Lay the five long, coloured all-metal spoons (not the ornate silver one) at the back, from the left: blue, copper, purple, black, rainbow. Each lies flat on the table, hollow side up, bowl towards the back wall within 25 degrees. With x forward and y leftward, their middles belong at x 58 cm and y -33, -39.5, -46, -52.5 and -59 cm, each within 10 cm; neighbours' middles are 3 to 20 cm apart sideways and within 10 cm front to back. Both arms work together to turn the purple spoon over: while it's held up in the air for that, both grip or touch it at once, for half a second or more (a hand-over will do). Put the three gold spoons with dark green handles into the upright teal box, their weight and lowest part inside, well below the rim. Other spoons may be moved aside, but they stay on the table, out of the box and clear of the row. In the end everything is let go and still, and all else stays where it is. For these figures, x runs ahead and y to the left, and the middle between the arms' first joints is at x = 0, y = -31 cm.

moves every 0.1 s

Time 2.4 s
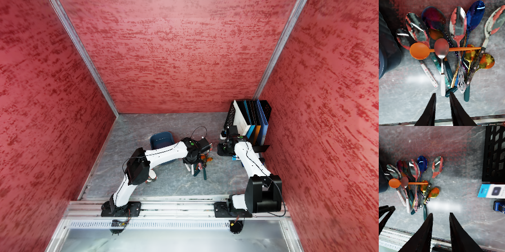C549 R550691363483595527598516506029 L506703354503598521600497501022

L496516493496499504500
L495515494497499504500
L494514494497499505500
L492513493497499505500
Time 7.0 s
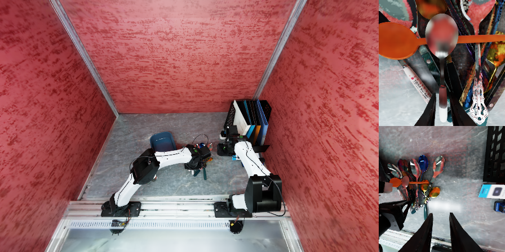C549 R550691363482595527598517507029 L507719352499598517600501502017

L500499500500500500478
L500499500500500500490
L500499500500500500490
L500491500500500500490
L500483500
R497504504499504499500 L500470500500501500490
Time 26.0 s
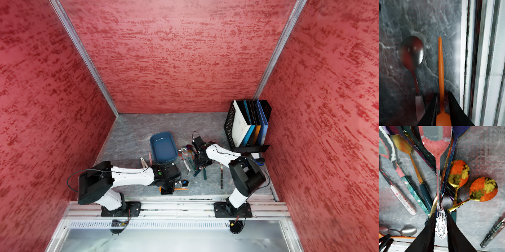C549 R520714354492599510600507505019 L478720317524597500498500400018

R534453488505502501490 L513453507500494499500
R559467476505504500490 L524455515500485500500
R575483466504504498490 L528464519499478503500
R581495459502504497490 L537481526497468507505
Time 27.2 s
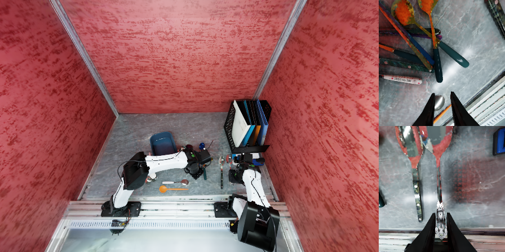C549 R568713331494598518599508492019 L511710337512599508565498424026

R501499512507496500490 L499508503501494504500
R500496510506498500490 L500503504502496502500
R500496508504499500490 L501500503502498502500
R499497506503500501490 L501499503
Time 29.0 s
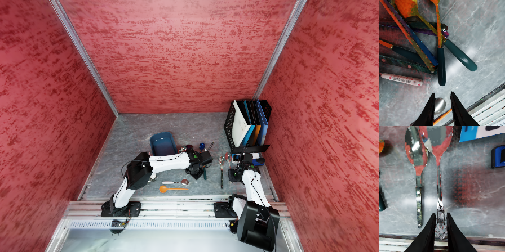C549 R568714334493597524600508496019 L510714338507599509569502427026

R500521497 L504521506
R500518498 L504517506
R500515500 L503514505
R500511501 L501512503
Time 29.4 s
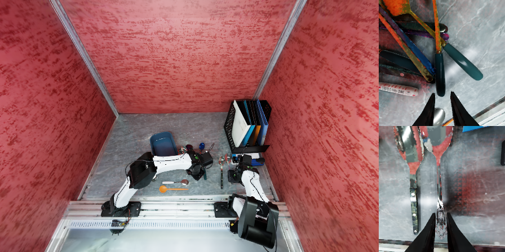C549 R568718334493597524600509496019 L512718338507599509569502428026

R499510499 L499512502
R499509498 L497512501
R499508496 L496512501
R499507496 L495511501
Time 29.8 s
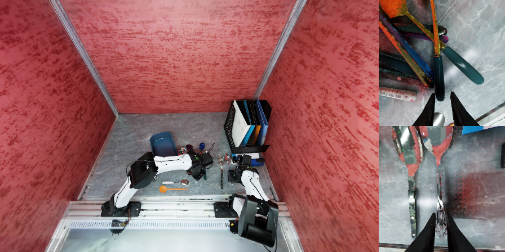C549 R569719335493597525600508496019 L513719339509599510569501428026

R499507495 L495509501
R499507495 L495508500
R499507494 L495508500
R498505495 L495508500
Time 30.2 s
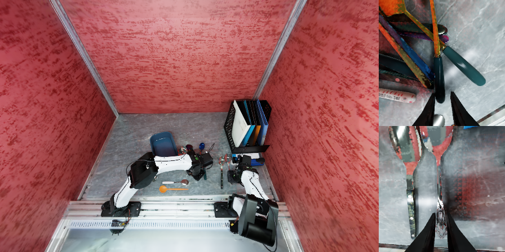C549 R569720334493597524600508496019 L513720339509599510569501428026

R499503497 L496506500
L498503500
hold
hold
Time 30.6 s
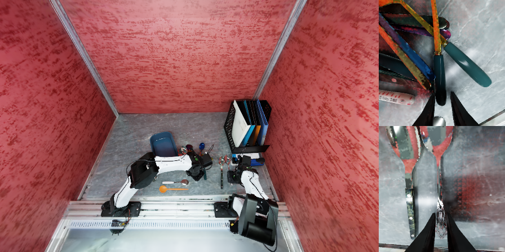C549 R568720334493597523600509496019 L512722338508599509569502428026

hold
hold
hold
R500500500500500500514 L500499501500499500475
R500500500500500500513 L500499501500499500475
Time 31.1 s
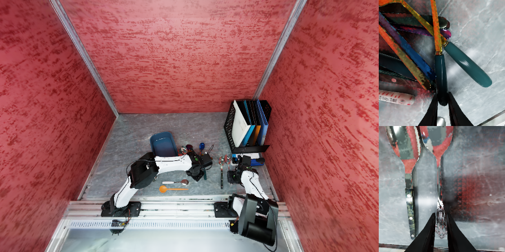C549 R568720334493597523600509496025 L512722338508599510569502428016

R500500500500500500511 L500499501500499500486
L500499501500500499486
L503494499500500499486
L505490496
R500490500 L505479496
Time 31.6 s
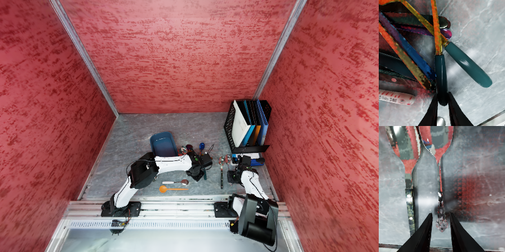C549 R568720334493597523600509496031 L512722338507599509570502428016

R500481500 L506468497
R496467506502500499500 L504447500500499499490
R493456514504501499500 L500431501500497499490
R483459526508502498500 L486429506500490499490
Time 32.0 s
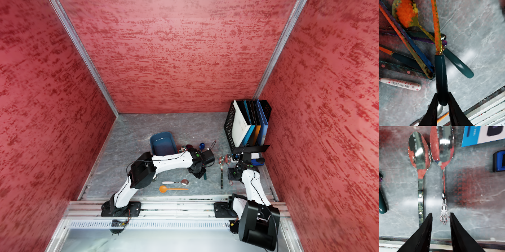C549 R567712337493596527600509497031 L514711339508599509571501430016

R476468534509503497500 L472435510500484499490
R466482548513505496507 L449452521500473500490
R463487565518509496507 L438464532501464500490
R461488581524512495508 L429477536501457500490
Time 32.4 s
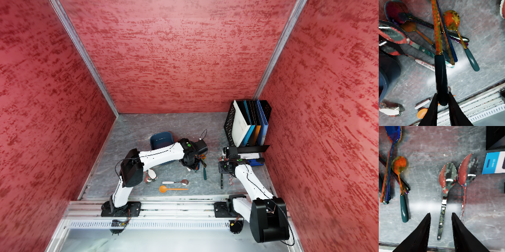C549 R553710348494594533600506501038 L500699347504599510588501452016

R461485591529514495500 L429484537501455500490
R459479598534514496506 L432487536502454499490
R457476601536513497500 L435486537503454498490
R460476595535512498505 L440489535504457497490
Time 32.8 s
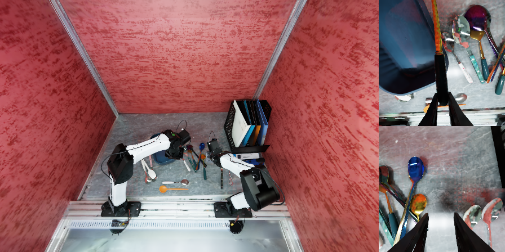C549 R539712371502586551600500497045 L477699359496599509600504498016

R462476589533511498500 L444491533504459497490
R470479573529510499500 L462495523504471497490
R476482561525508499500 L478498514504481498490
R485486544520507499500 L493495506504491498490
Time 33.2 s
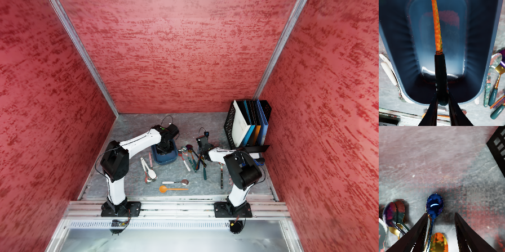C549 R529713389506574567600499492047 L463702367493599508596504529016

R490489533516506500500 L500491502504496498490
R494489524513505500500 L502489501504499498490
R496490519510504500500 L502489500503500498490
R497488516509503500500 L501489499503500498490
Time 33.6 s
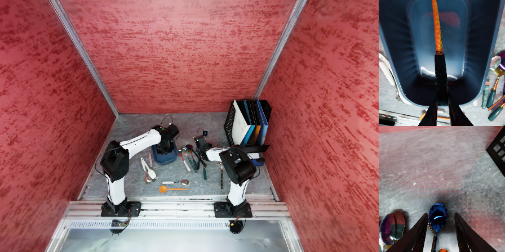C549 R528714393508570571599499489047 L463702367494599509595503531016

R497488513508502500500 L501489499503500499490
R497487512507502500500 L501490499503500499490
R498489511506502500500 L500492500
R498490510505502499500 L500495500
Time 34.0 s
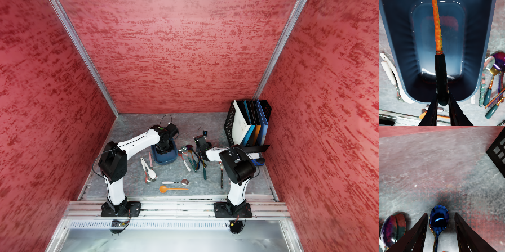C549 R527714394508569572599500489047 L463699368495599512595501532016

R498490510505502499500
R498491508505502499500
R498493506504501500500
R500497503
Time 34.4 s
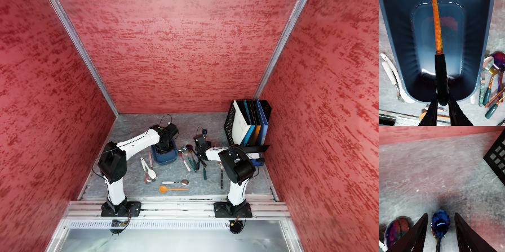C549 R527711396509565575599500488047 L463699368495599512595501532016

hold
hold
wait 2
R500505499499502500500 L500509500
R500509498499505500500 L500516500
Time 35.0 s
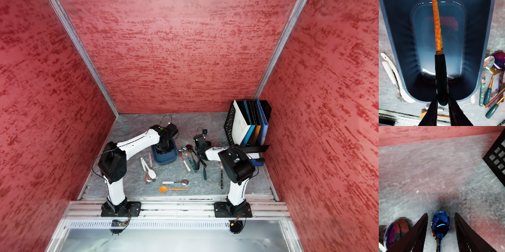C549 R527712397510565575599500486047 L463700367494599512595502532016

R500512499499506500500 L500526500
R499513499500506500500 L501532501
R500510500500505501500 L503535503
R501508501501504501500 L505537505
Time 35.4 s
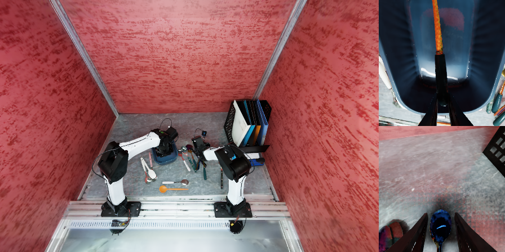C549 R527716396514566574598499482047 L462707366494599511595502532016

R501504502 L505537505
R500503503 L504536505
R500503502 L503531505
R500502502 L503526505
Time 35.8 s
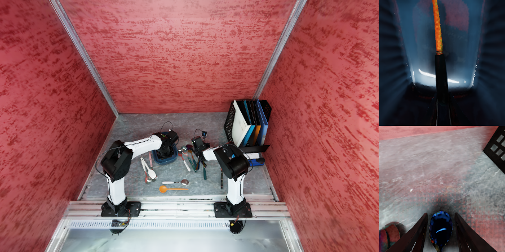C549 R527718397515565574598500481047 L463714366494599512595502532016

L503522504
L502520503
L501518502
L500517501
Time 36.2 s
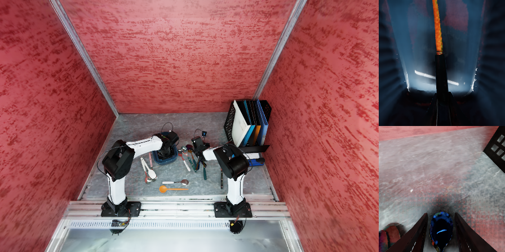C549 R527718397515565575598500481047 L463717367495599513595500532016

L499516500
L499515499
L498514499
L498513499
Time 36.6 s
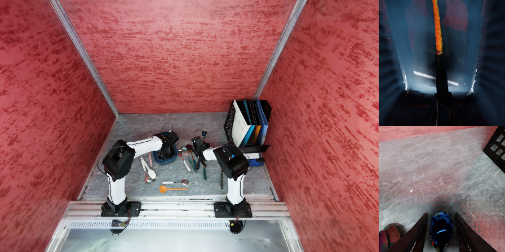C549 R527718397515565575598500480047 L464717368496599514595500532016

L498513499
L498513499
L498511499
L499507500
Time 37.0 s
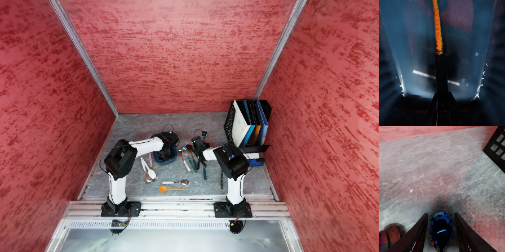C549 R527718397515565575598500480047 L463720367494599512595502532016

hold
hold
hold
hold
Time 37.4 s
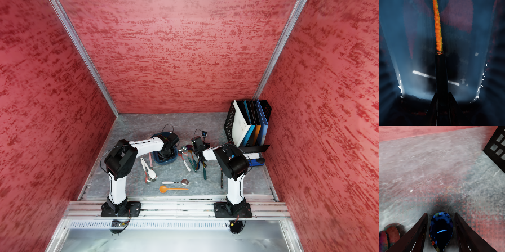C549 R527718397515565575598500480047 L463721367495599512595501532016

hold
R500501500500499500460 L500499499500501500514
R500501500500500500460 L500499499500501500513
R500500500500499500464 L500499499500500500511
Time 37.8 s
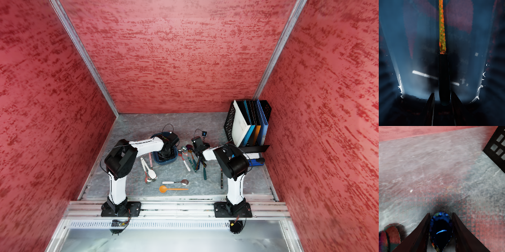C549 R527718397515565575598500480038 L463721367495599512595501532027

R499500499500499500463
R500492499500499500463
R499485499
R499473501
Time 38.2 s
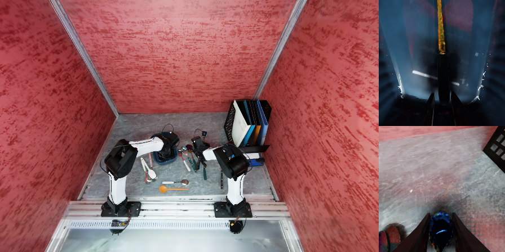C549 R527718397515565574598500480038 L463721367495599512595501532027

R498461503
R492452513
R488452521502497501490
R479465537501494500490
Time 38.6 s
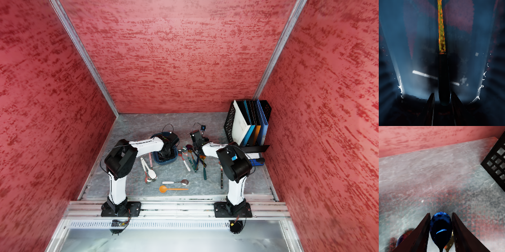C549 R523705404514563577598502481038 L463721367494599512595501532027

R473479548500492499490
R467495563499490498490
R464508567497489497490
R464512565497489496490
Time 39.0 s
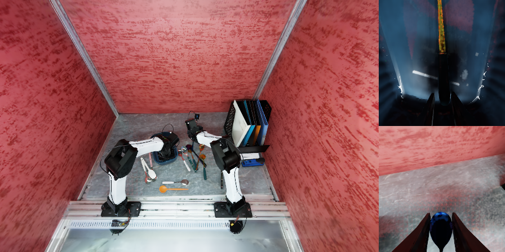C549 R512701426508560580599504487038 L463721367494599512595501532027

R464508563497489497490
R467511556498489497490
R471517550498490497490
R480529534496491497490
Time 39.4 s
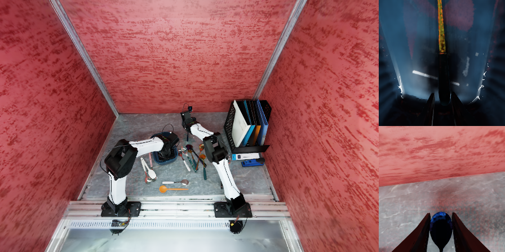C549 R500703447502557582600504495038 L463721367494599512595501532027

R486538522494493497490
R493537509494494497490
R495529505495495498490
R497518501497496498490
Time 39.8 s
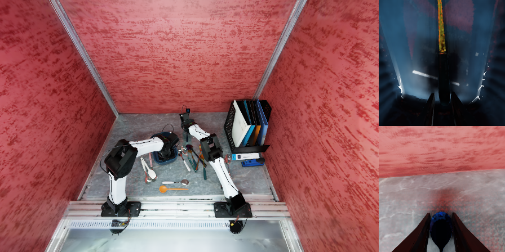C549 R498715451501561579600501498038 L463721367494599512595501532027

R497508503499497499490
R497504502
R497504502
R498503501500498500516
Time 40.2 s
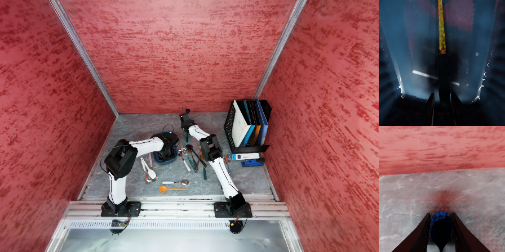C549 R498717451501561579600500498038 L463721367494599512595502532027

R498502501500498500516
R498502501500498500514
R498502502
R498493501
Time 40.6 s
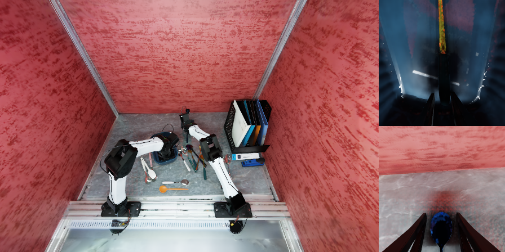C549 R498717452501561579600500499052 L463721367494599512595502532027

R498484501
R500474499 L500489501
R502467496 L500480500
R511462485497498501500 L504459500500501499500
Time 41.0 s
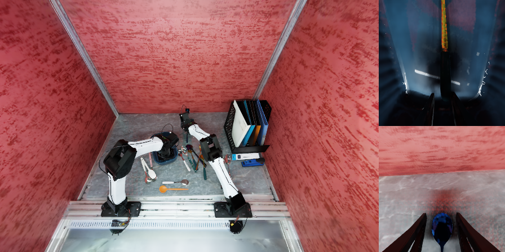C549 R498716451501562578600499499052 L462718366494599511595503532027

R520451476497498503500 L510440502
R535446460495499504495 L526438497502503497500
R545443452494499506495 L539446487501505497500
R552451442493499507493 L555471473499508499500
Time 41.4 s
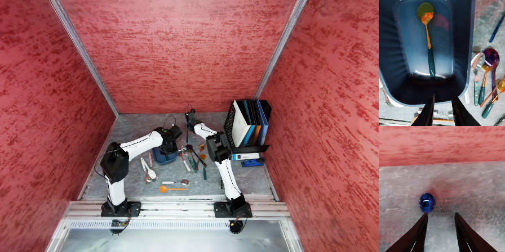C549 R510707438501570571600500499047 L472699366499599516596496528027

R555462437491498508495 L567489468498509499500
R556472432489498508493 L574504469498509499500
R554477430488497508495 L577513471498508499500
R554480426487496507493 L577516473499508499500
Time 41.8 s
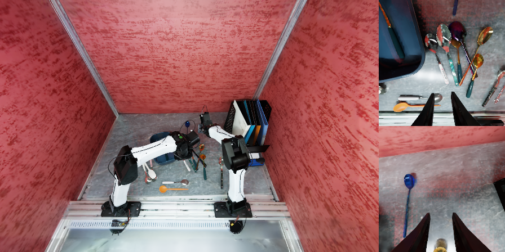C549 R529701421498577564600505497039 L493695357504598517598493516027

R553482423486495507495 L579513474500507498500
R548484427486495506494 L571520478501507498500
R543487431486494506500 L561529481500506499500
R527493445488494505500 L539539488499503502500
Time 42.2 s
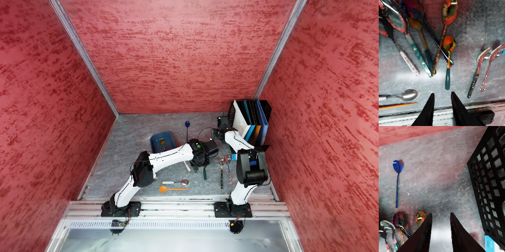C549 R550694400494583555599511494031 L520699347511598518599488505027

R514499455489493504500 L527542494499501503500
R501502469492494503500 L514537500499500503500
R494502477494494502500 L512529503
R494499482496496502500 L511522505
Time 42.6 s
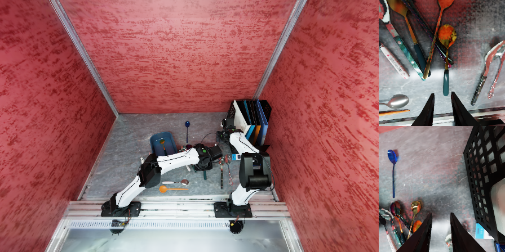C549 R554695394492587549599512496031 L523707345508598516600492504027

R495497485498497502500 L510520505
R496496486498498502500 L508519504
R496496487499498502500 L506520503
R497496490 L504520502
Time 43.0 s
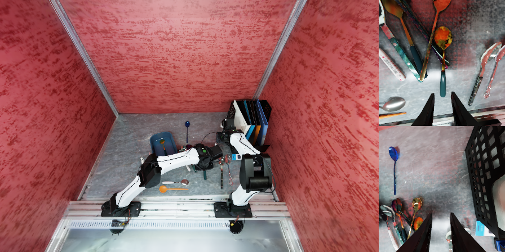C549 R553695392490587548599513497031 L525707346510598517599489504027

R498498494 L503520502
R499501496 L503520502
R499502498 L503520502
L502518501
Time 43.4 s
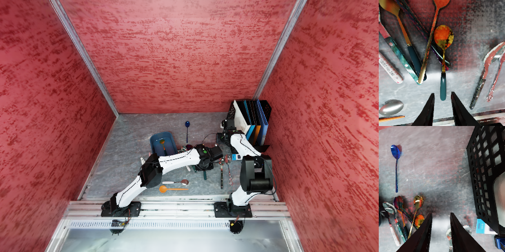C549 R553694390489587547599514498031 L525710346509598517599490504027

L502511501
L502502501
L501498501
L501498500
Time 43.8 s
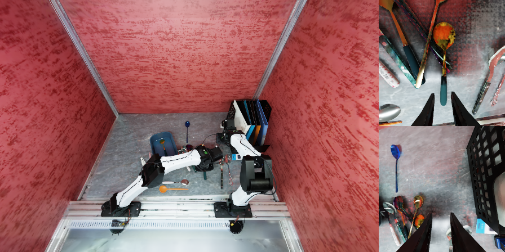C549 R553694390489587547599514498031 L525712346508598517599491504027

hold
hold
L500498501
hold
L500498500
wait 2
L502505501500501500500
L504512501500502500500
L505517501500503500500
L506522501500503500500
L504523501500503501500
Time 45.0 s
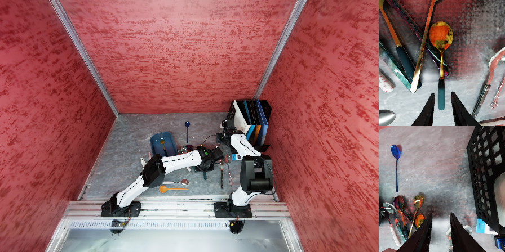C549 R553694390489587547599514498031 L527715347510598517599489504027

L502522500500503501500
L500519500499503502500
L499517500499503502500
L499515500
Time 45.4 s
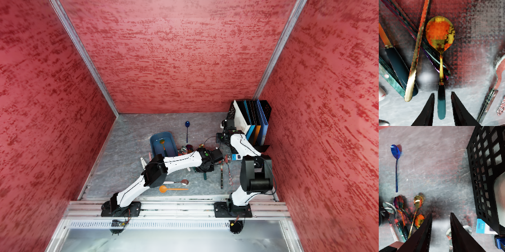C549 R553694390489587547599514498031 L527718347509598517599490503027

L500512499
L500510498
L499510498
L498510498
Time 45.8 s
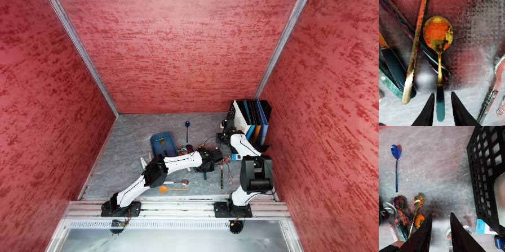C549 R553694390489587548599514498031 L528719348510598518599489502027

L497510498
L497509498
L498507498
L500503499
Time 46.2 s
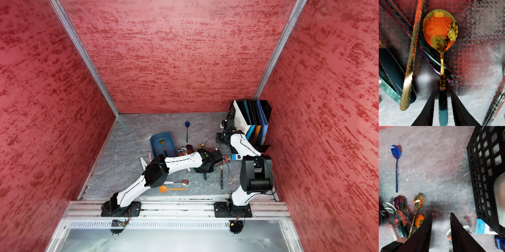C549 R553694390489587548599514498031 L527721347508598517600491501027

hold
hold
hold
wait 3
L501499499500500499473
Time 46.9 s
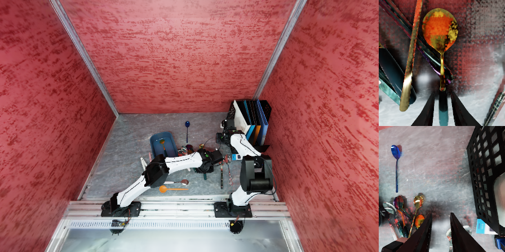C549 R553694390489587548599514498031 L527721347508598517600492501027

L501499499500500499473
L500499499500500499488
L499499500500499500488
L498491499500499500488
L499484499
L499470499
L498457499501499498490
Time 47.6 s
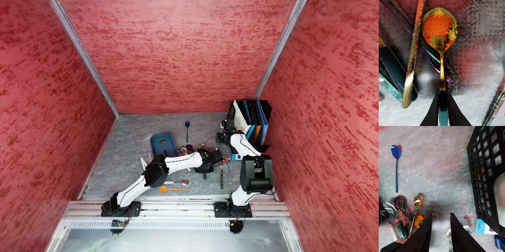C549 R553694390489587548599514498031 L527720347508598516600492501013

L494442502502499496490
L488431503503498494490
L475426509504497493490
L464427514504495493490
